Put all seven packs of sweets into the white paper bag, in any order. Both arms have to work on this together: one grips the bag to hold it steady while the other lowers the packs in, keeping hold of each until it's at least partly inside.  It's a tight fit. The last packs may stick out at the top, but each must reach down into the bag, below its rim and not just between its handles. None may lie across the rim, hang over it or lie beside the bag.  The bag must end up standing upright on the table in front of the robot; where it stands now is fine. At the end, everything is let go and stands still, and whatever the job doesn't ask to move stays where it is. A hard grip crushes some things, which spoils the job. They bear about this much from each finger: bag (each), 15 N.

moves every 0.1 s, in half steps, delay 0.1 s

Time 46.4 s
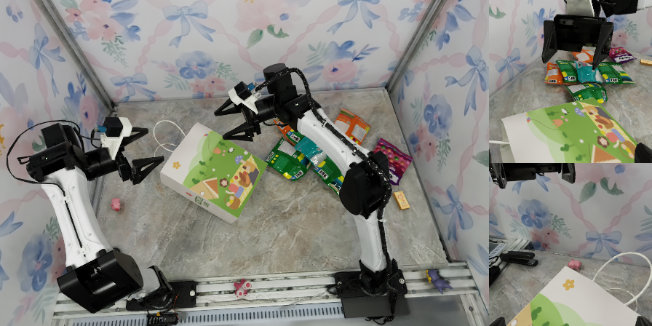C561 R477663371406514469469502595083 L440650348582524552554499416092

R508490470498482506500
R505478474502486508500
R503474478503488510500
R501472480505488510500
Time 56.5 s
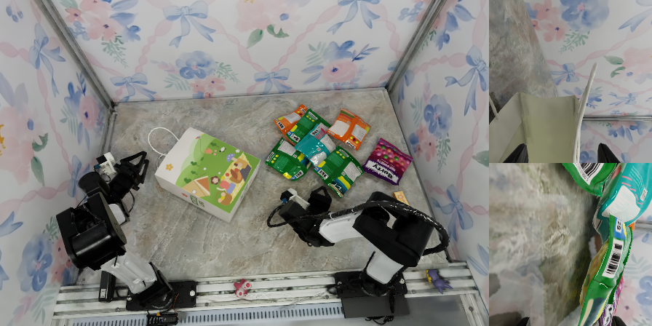C561 R556734352536543583520410539052 L413706373544511589512401507045

R512512495494500492500
R510512493492500492500
R512508493494500494500 L507492516510500503507
R512502493492500494500 L514484535522502503507
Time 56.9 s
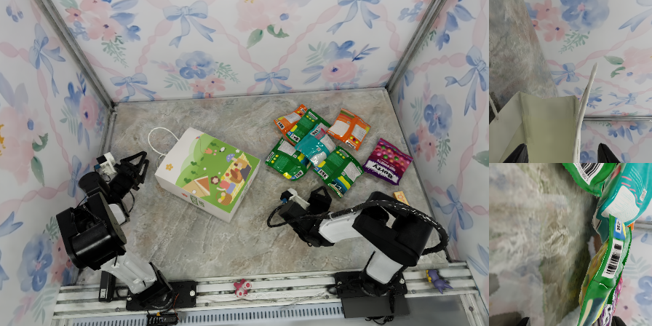C561 R556734352536543583519410538052 L414706373544511589512401507046

R512498493492500494500 L519478549526500503500
R510496493492500494500 L517464555526498505500
R510496495494500494500 L511450557526496507500
R508494496496502494500 L507448556522494509500
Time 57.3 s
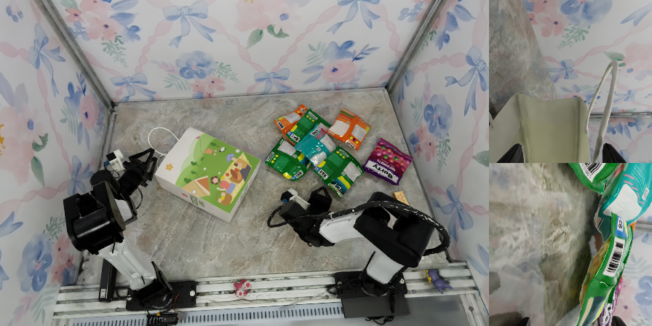C561 R556734352537544582518410540052 L419709378546507588510401502051

R508494496 L503464548516494507500
R508494498 L500476540510494505500
R508494498 L494480528508494502469
R508494498 L491480518508496502469
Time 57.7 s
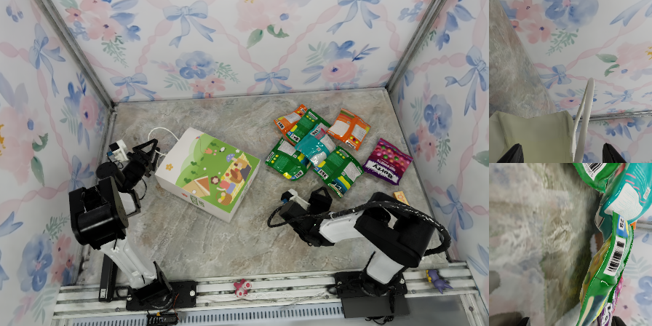C561 R557734352537544582518410540052 L421706384546504589513401497044

R506496498 L491478512508496502471
R504494500 L491478512508496502486
R502496502 L491480512506496500493
R500496502 L491488510
